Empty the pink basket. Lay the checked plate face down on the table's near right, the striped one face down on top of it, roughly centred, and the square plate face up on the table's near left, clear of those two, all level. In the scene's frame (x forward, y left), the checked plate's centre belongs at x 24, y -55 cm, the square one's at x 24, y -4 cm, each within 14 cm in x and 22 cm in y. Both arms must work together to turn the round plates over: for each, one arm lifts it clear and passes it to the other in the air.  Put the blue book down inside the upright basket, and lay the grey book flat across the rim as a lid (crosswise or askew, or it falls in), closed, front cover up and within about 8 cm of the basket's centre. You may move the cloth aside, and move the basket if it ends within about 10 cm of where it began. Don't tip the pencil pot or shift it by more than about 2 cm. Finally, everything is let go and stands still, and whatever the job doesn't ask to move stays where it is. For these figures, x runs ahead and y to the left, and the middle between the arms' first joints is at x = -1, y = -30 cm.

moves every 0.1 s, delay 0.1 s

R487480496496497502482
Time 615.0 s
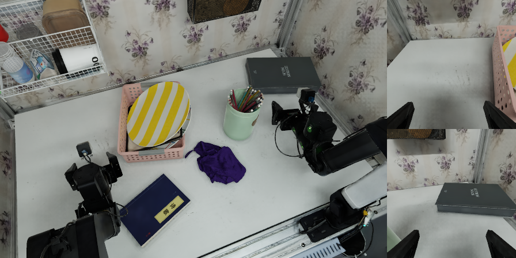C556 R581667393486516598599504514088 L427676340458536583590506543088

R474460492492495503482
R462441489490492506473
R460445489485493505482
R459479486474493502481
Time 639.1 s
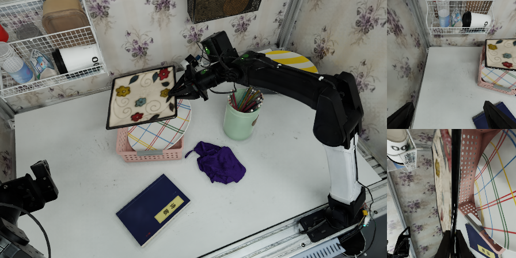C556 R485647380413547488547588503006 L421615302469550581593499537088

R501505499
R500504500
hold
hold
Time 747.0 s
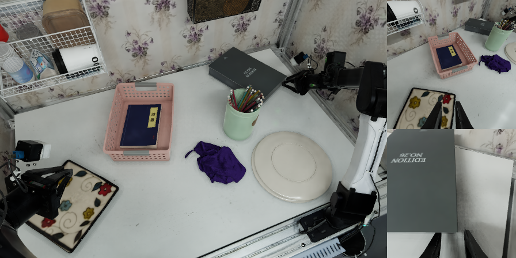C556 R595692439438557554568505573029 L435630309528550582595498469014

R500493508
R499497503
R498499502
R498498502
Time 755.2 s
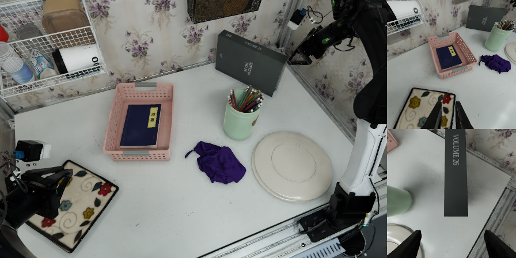C556 R585645423455583531560503580083 L435630309528550582595498469015

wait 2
R497506506
R493513511
R490521515
R488527518
R484531516
R481533515
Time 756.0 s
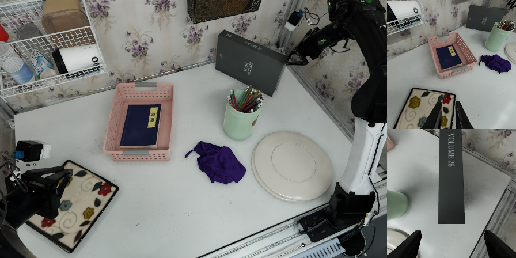C556 R584649426454583532561503579083 L435630309528550582595498469015

R482533516
R483533517
R489525513
R494517509
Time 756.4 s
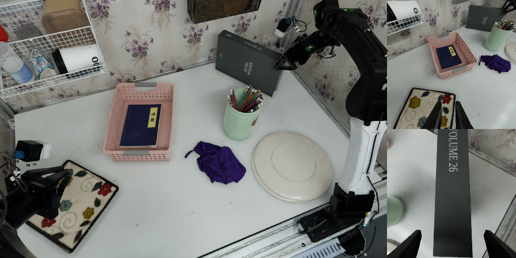C556 R578658429453583531560504580083 L435630309528550582595498469015

R498509506
R499507504
R499508503
R499508502
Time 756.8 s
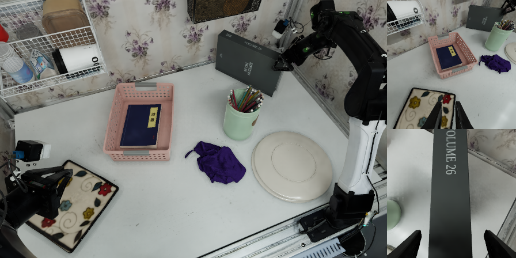C556 R578659431453582532561503579083 L435630309528550582595498469015

R499508501
R499506500
R500503500
hold
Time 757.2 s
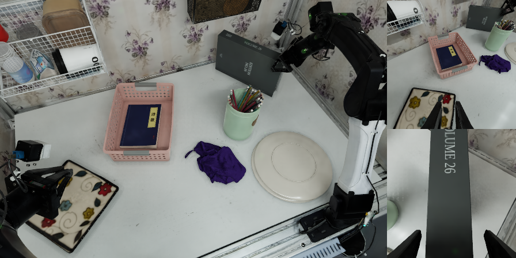C556 R578661431455583532561502579083 L435630309528550582595498469015

hold
hold
R500501500500500500470
R500501500500500500470
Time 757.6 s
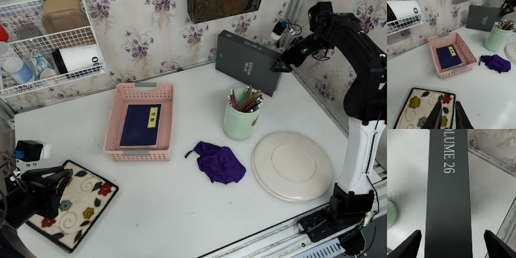C556 R578661431455583533561502579076 L435630309528550582595498469015

R500501500500500500484
hold
hold
hold
R500500500500500500460
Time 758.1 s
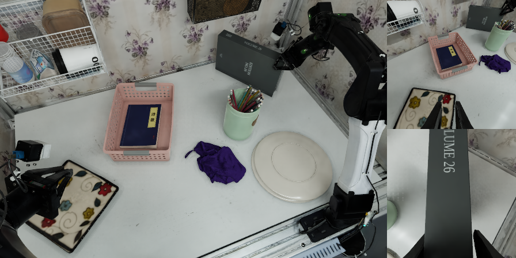C556 R578661431455583532561502579054 L435630309528550582595498469015

R500500500500500500460
R500499499500500500460
R500499499500500500460
R500500499500500500460
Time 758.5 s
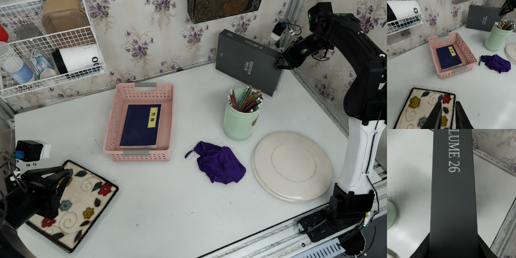C556 R578661431455583533561502579044 L435630309528550582595498469015

R508491490500502500490
R516483481500503500490
R522475473499505501490
R526466468499506502490
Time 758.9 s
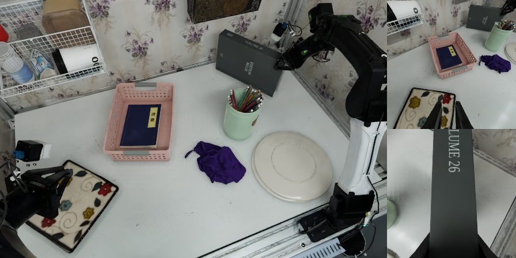C556 R578661429456583533561501579044 L435630309528550582595498469015

R525463470497510510490
R519460474496512518490
R510459479496515527490
R503458481496516534490
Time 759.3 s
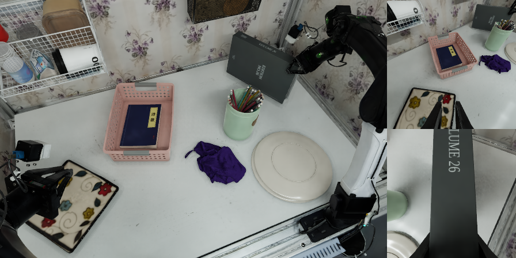C556 R588658421454584531570512571044 L435630309528550582595498469015

R498456482496517537490
R497452487498517539490
R496448490499517540490
R497447490500517540490
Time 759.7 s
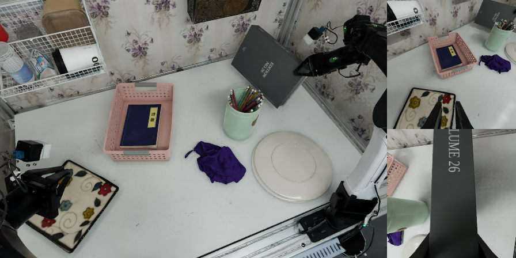C556 R591655414439572532575542550044 L435630309528550582595498469015

R498446490501517540490
R499446491501517539490
R500444492502517539490
R502443493503517539490
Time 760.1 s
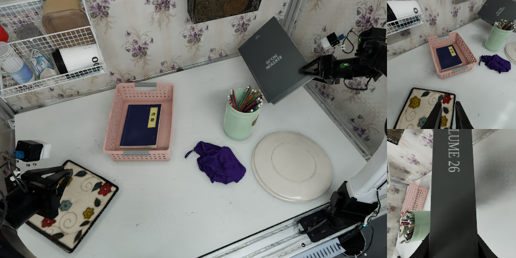C556 R593651409426553541565571525044 L435630309528550582595498469015

R503443492503517538490
R505441493504516537490
R507439493505516536490
R508438493505516535490
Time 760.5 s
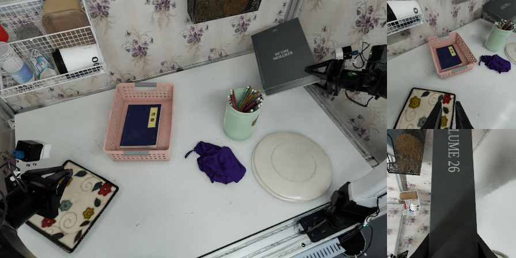C556 R595648405423532555539592501044 L435630309528550582595498469015

R509440493506514531490
R508440493508513527490
R507444495510510519490
R507448496511508513490
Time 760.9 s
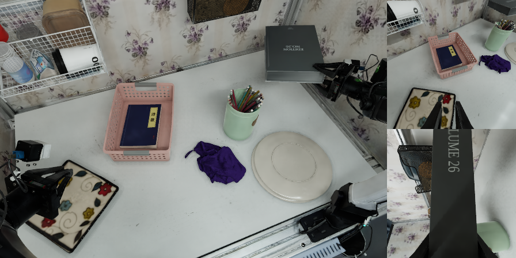C556 R596643402427514567507599487044 L435630309528550582595498469015

R507454498513506506490
R506461499514504501490
R506467499514503498490
R505469499513503497490
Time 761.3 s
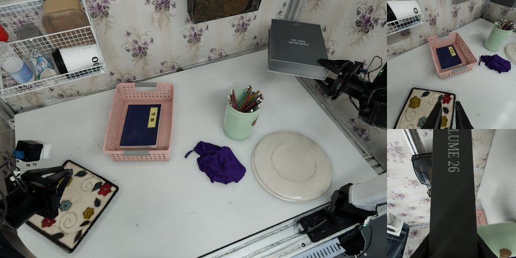C556 R597638402429507570495599485044 L435630309528550582595498469015

R505471499513503496490
R504472498513502495490
R504474498513502495490
R502480499510501496490
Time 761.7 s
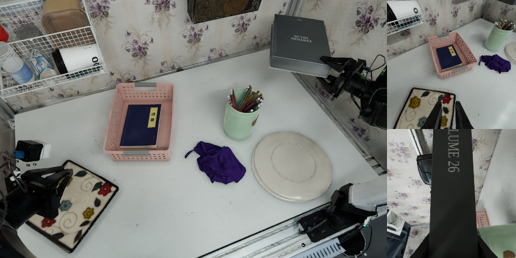C556 R598635402430504571495599490044 L435630309528550582595498469015

R501488501507501497490
R501494501504500498490
R501497501
R500498501
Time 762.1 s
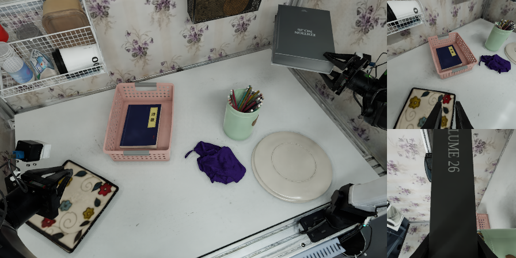C556 R598631401430501572497600497044 L435630309528550582595498469015

hold
hold
hold
hold
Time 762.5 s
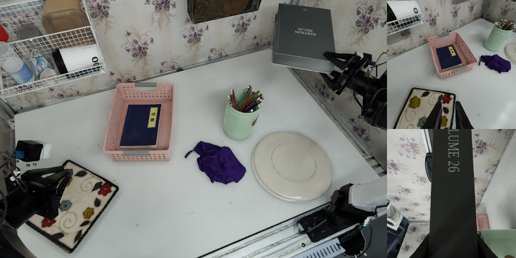C556 R598631401430500572498600498044 L435630309528550582595498469015

hold
hold
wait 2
R476495491499502501490
R452487482499504501490
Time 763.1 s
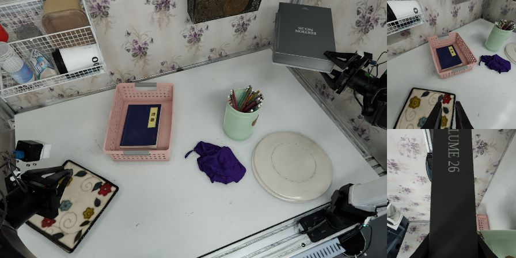C556 R598630402431500572498600498044 L435630309528550582595498469015

R432483472498506501490
R428487468497507501490
R437501475493512502490
R443516483490516502490
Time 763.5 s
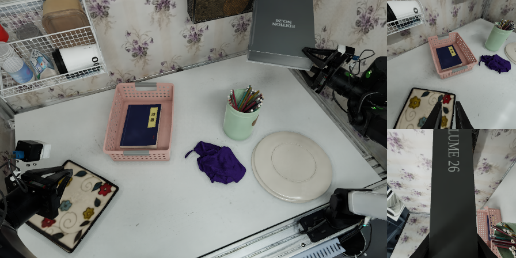C556 R573618390428494569499600507044 L435630309528550582595498469015

R445529486488518501490
R447532487489520500490
R448531486492521500490
R449530488494521500490
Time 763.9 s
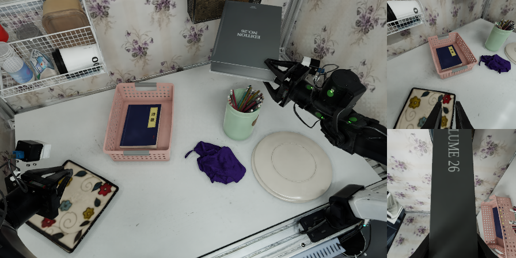C556 R547620379430498572500600502044 L435630309528550582595498469015

R449526488496521501490
R449516488499521503490
R447502486502520506490
R445495485504519508490
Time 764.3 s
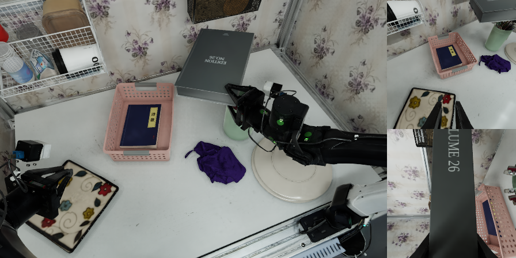C556 R523633370437508577508600496044 L435630309528550582595498469015

R444497483503518509490
R444503482502518507490
R444512480500516506490
R444518479500515504490
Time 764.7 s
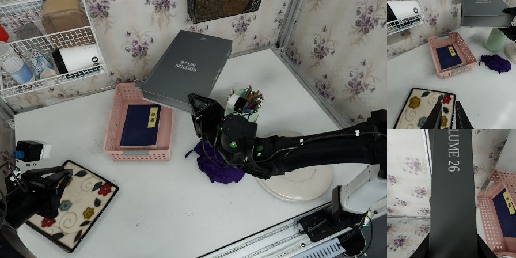C556 R500633362445502584504600500044 L435630309528550582595498469015

R445528479499514503490
R444535479499513501490
R446543478499512500490
R447549478499511498490
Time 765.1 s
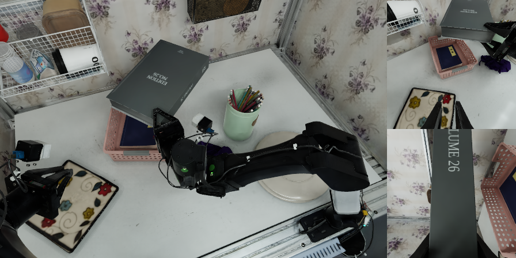C556 R477639353453499588499600501044 L435630309528550582595498469015

R454552480498510497490
R460553483498509496490
R472552487499508494490
R479552491499507493490
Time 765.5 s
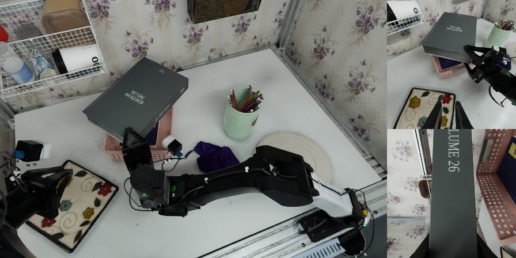C556 R459649346459497591494600500044 L435630309528550582595498469015

R490552495499505492490
R496549497499504491490
R501548498499502492490
R502545498499502493490
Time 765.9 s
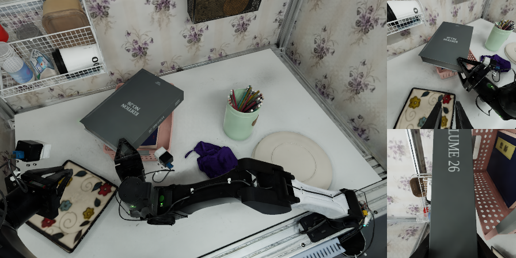C556 R455659345463498593496600500044 L435630309528550582595498469015

R502537497499501494490
R502530497500501495490
R502523497500501495490
R502521497500501495490
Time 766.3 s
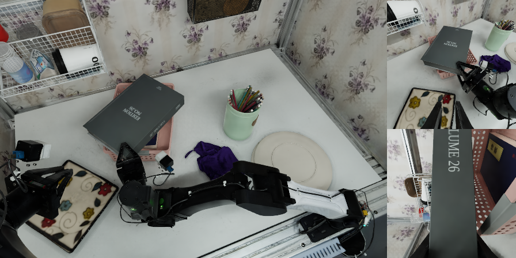C556 R455664345463498593496600500044 L435630309528550582595498469015

R502522497500501494490
R502523497500501493490
R502521497500501494490
R502516499500500495490
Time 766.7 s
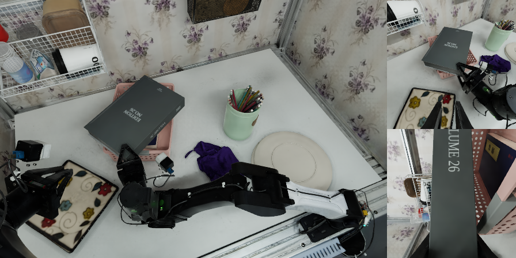C556 R455666344464499593497600500044 L435630309528550582595498469015

R502509500500500496490
R502505501
R502504501
R502502501
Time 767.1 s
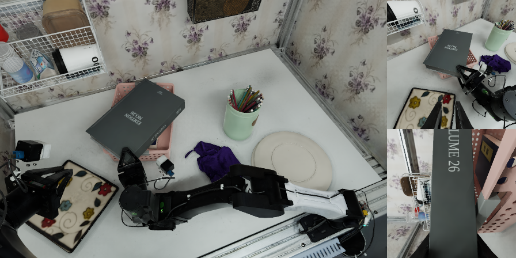C556 R455669344464500593500600500044 L435630309528550582595498469015

hold
hold
R500500500500500499540
R500500500500500499540
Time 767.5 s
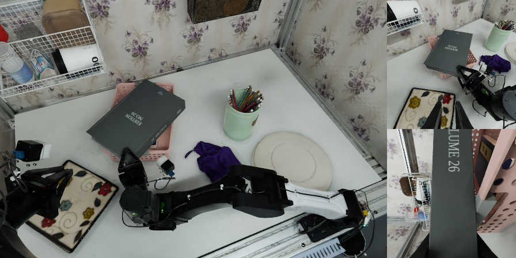C556 R455670344464500593500600500046 L435630309528550582595498469015

R500499500500500499537
R500498500500500500506
R500497500
R500496500
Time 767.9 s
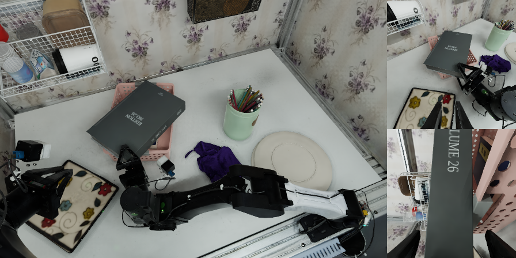C556 R456670344464500593502600500086 L435630309528550582595498469015

R500496500
R500496500
R500496500
R500496500
R500496500
R500497500
R500497500
R500497500
R500497500
R499497500
R499497500
R499497500
R499497500
R499497500
R499498500
R499498500
R499498500
R499498499
R499498500
R500498500
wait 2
R503495491499499499500
R506493482499498498500
R509492475498497496500
R511497470498497494500
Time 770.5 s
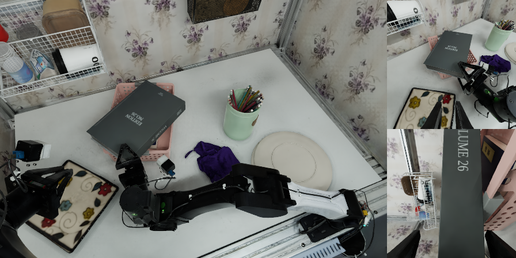C556 R456666342462500593500600500086 L435630309528550582595498469015

R513504471498497492500
R514508474499498490500
R515509475499498490500
R515506475499498491500
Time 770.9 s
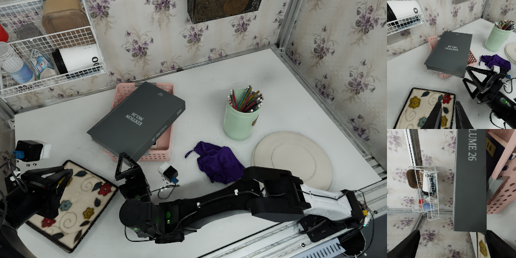C556 R458662332458503591504600499086 L435630309528550582595498469015

R514500479498493486500
R512495483498489480500
R510494488498486478500
R507496489497485477500
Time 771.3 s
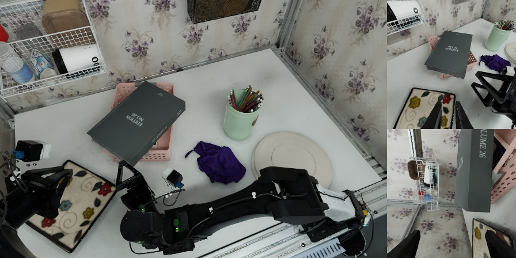C556 R461655324451508587513599498086 L435630309528550582595498469015

R505508491498488479500
R503519493499490480500
R503527496500494483500
R503527498500496486500
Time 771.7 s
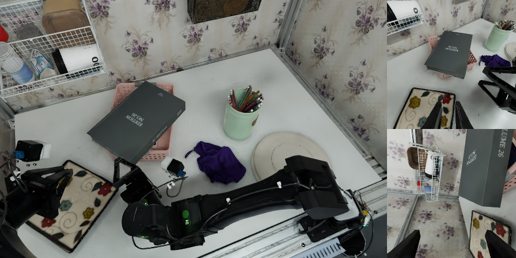C556 R462649321443516580523597497086 L435630309528550582595498469015

R503523499501498490500
R504520500501499492500
R504518500501499493500
R504518500501499493500
